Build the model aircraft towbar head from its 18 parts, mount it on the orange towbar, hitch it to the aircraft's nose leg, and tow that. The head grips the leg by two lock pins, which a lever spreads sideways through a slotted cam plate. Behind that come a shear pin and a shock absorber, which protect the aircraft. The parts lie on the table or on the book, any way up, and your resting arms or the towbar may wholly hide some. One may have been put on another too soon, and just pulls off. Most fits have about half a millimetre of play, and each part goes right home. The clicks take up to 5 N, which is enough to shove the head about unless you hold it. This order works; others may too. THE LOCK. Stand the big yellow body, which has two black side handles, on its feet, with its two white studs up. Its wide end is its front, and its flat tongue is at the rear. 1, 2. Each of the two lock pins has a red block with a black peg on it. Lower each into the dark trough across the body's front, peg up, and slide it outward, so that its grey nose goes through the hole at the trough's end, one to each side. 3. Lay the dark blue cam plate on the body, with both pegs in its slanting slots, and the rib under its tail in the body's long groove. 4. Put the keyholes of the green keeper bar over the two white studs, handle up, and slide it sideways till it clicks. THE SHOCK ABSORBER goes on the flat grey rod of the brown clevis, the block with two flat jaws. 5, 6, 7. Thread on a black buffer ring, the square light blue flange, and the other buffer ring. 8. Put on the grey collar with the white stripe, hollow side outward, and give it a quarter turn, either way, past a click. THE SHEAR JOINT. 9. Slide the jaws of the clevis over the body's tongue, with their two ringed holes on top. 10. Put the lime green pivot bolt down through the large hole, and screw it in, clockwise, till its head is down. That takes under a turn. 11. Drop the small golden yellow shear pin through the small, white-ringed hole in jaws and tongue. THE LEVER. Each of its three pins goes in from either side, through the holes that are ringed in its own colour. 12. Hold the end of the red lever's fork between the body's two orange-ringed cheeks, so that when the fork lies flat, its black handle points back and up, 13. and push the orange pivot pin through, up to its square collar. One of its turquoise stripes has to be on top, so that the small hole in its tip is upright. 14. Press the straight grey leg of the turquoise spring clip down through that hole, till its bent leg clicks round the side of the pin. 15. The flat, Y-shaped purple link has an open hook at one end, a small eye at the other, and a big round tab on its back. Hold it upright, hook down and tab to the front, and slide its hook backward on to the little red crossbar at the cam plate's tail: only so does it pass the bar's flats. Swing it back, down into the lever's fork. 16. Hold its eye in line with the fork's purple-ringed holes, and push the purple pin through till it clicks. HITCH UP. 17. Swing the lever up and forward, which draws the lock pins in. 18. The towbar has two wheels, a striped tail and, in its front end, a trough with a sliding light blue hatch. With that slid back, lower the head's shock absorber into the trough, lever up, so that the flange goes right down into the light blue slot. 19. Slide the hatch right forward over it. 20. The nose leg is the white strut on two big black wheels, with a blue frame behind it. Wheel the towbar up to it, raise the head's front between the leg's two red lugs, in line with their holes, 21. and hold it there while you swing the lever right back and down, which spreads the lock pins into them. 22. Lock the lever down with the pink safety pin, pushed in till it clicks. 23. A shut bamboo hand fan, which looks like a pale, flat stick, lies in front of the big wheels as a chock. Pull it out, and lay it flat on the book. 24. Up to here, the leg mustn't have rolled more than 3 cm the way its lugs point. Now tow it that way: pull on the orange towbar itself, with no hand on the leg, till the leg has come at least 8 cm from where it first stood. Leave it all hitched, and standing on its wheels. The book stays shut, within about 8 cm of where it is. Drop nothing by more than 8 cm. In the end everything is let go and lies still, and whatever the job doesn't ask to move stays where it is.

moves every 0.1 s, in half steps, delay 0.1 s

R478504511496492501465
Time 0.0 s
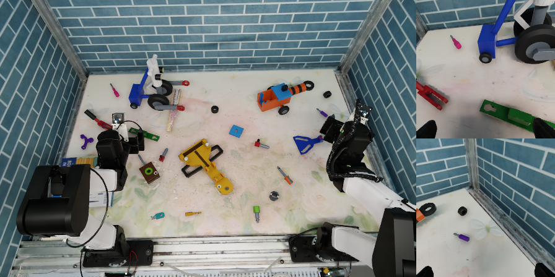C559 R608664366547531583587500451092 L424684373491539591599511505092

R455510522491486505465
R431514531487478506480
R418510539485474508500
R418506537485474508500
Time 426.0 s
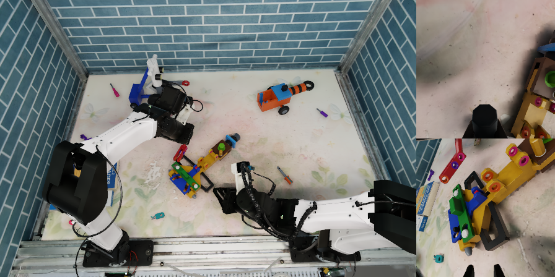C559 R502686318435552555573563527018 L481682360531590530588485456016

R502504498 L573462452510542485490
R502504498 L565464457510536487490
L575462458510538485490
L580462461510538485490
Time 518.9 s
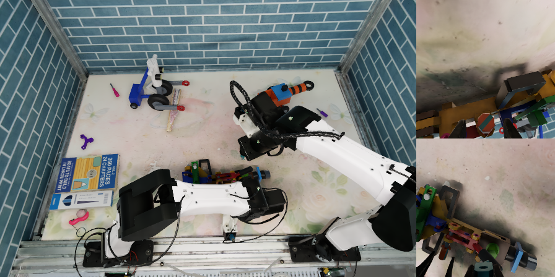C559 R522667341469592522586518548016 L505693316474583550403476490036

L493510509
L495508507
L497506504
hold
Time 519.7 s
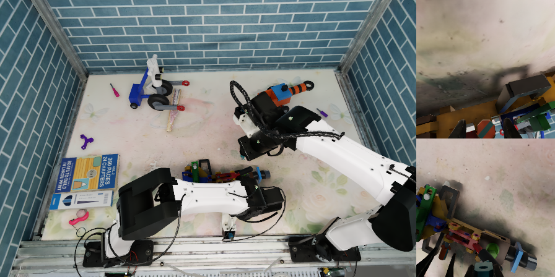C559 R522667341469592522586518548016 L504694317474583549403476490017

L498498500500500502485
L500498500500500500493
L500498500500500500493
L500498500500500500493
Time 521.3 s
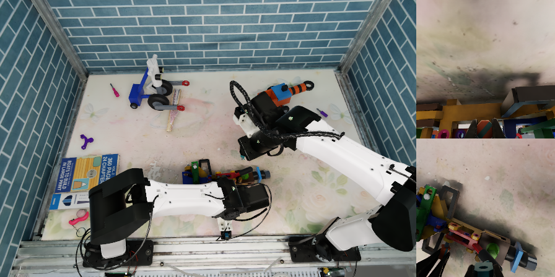C559 R522667341469592522586518548016 L504694317503586550401508492013

L507500505502498446490
L509500507502498446490
L509500507502498446490
L509498507502498446490
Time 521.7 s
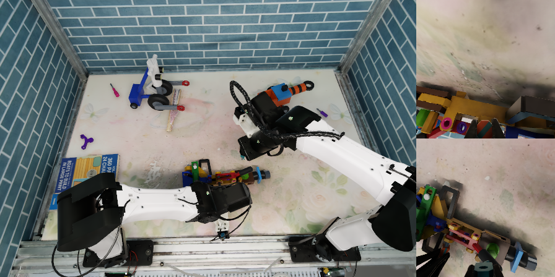C559 R522667341469592522586518548016 L505695318522582552405530493013

L509498505502500444490
L509498505502500444490
L509496505502500446490
L509496505503500450490
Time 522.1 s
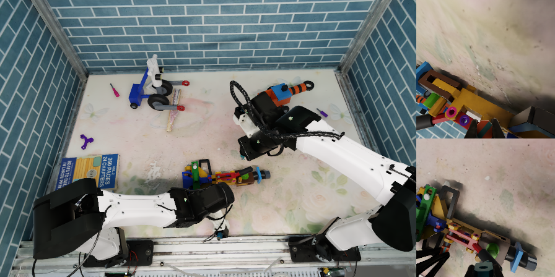C559 R522667341469592522586518548016 L506694318545571554418557494013

L507496505502500458490
L507496505501500462490
L507496505500500474490
L503498505498500484490
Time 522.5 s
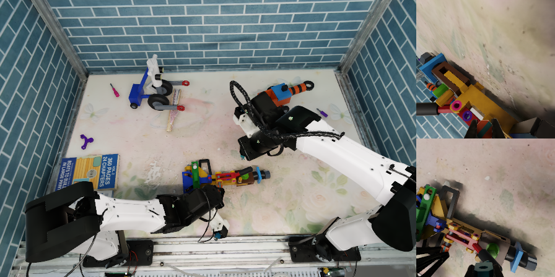C559 R522667341469592522586518548016 L506694318555563555427568495013

L503498505497500490490
L504498503497500492490
L504498499497500492490
L505498497497500494490
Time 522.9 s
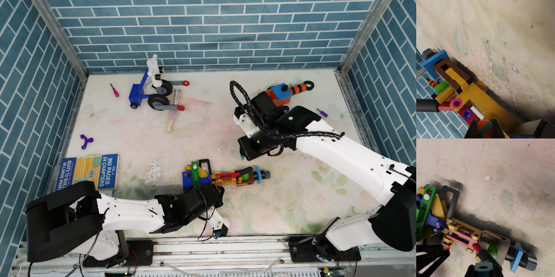C559 R522667341469592522586518548016 L506694319555562555428569494013

L505498497497500494490
L505498497497500494490
L503500496
L503500496
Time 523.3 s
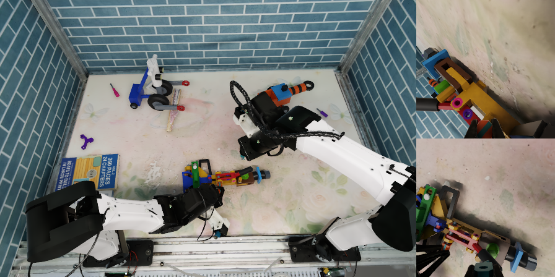C559 R522667341469592522586518548016 L506694319556562555429571494013

L503500496
hold
hold
hold
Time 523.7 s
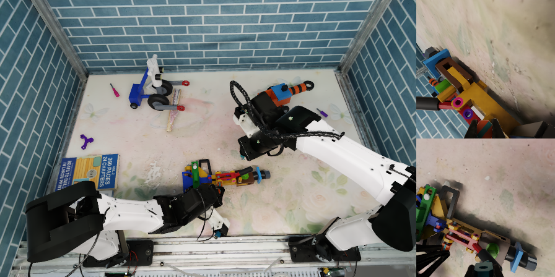C559 R522667341469592522586518548016 L506694319557561555430571493014

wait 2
L502500500
L501500504
L501500506
L501500508
L501500510
L500500512
L501500510
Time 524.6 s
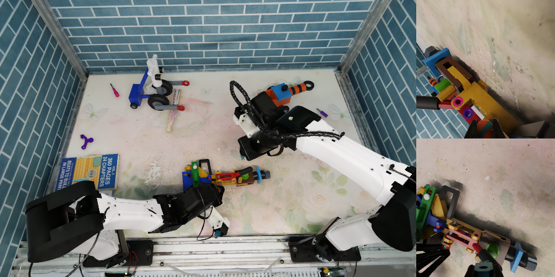C559 R522667341469592522586518548016 L506694320557561554431572493014

L501500508
L501500506
L501500506
L501500506
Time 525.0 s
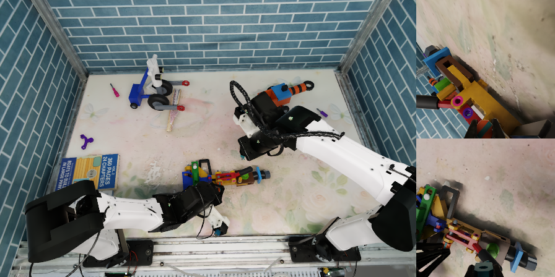C559 R522667341469592522586518548016 L506694320558561554431572493014

L501500504
hold
hold
hold
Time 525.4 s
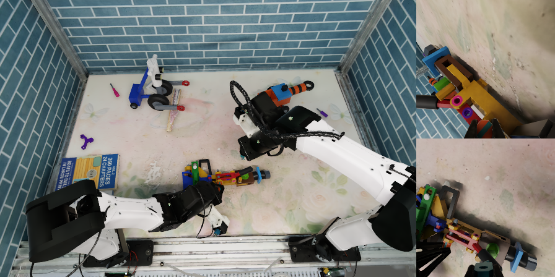C559 R522667341469592522586518548016 L506694321558561554431572493014

L502498502
L501498504
L501496504
L499496506
L499496504
L499496504
L499496504
L499496504
L501496504
L499496504
L499496504
L499496504
L499496504502500502516
L499496504502500502516
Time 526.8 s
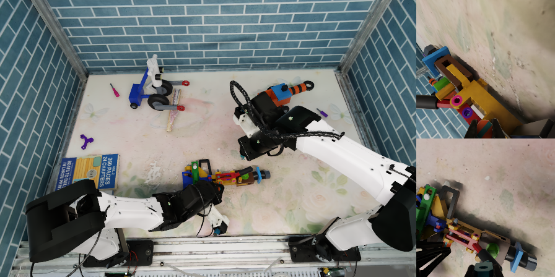C559 R522667341469592522586518548016 L506695321557562553430571493021

L501496504502500502513
L505486507
L503488506
L503488506
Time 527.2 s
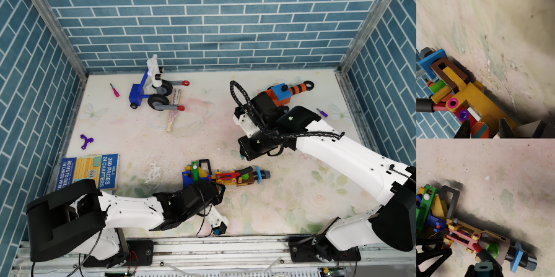C559 R522667341469592522586518548016 L505695321557563553429570493028

L503488506
L503488506
L492476501
L480464497501498494500
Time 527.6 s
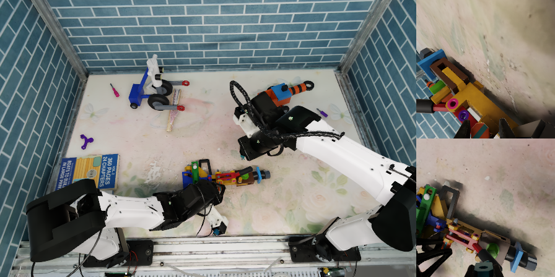C559 R522667341469592522586518548016 L505694321557563553429570493028

L470446496501498494500
L463444493
L464454495492502501500
L470462498485504504500
